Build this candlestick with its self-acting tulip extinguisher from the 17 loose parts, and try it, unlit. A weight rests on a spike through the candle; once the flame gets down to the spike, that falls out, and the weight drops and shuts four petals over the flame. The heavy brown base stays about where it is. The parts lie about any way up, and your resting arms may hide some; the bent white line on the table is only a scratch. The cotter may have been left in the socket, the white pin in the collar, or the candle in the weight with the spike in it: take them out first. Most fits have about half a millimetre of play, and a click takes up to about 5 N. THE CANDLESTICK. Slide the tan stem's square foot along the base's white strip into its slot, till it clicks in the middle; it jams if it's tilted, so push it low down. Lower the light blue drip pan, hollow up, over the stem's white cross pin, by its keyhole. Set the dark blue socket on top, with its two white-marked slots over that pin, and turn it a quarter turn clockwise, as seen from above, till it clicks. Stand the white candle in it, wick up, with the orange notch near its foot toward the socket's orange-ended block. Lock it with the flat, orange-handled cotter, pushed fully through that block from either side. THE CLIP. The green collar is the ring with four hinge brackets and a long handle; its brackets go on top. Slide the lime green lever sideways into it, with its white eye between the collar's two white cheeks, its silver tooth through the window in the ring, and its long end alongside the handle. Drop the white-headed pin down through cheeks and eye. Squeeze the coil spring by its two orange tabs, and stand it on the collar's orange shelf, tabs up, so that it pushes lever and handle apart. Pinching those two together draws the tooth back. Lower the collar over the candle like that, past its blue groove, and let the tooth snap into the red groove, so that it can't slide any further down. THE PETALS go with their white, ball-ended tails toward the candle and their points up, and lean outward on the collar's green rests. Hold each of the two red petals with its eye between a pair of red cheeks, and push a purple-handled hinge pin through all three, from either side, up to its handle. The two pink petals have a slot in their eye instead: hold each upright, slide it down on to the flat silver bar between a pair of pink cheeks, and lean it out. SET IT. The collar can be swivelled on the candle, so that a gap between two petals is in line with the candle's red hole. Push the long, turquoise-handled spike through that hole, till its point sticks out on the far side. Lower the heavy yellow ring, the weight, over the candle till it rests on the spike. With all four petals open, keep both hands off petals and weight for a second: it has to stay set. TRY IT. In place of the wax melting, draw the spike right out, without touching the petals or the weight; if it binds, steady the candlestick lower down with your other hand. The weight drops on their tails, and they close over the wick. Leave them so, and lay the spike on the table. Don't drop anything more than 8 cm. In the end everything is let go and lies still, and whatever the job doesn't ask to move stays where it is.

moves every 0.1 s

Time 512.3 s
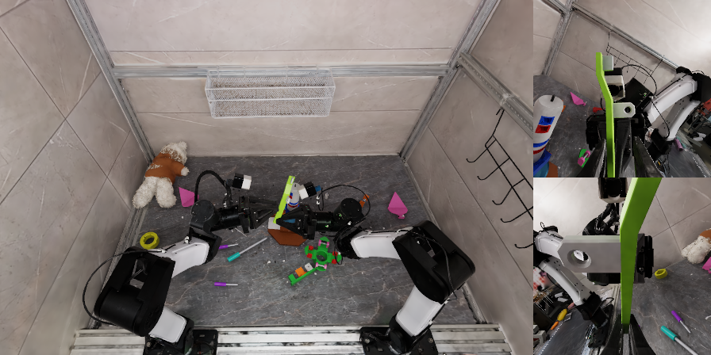C550 R509666352401490496491554584005 L510653356598485516507451413024

L509509507496499502500
L510510507496499502500
L512510506496499502500
L512510506496499502500
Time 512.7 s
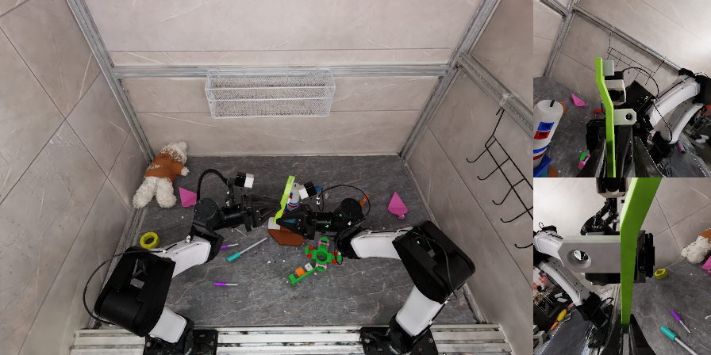C550 R509666352401490497492554584005 L511653357597485517508451413024

L510511505496500502500
L509512503496501502500
R500499498 L509512502496501502500
R500499497 L509512501495502502500
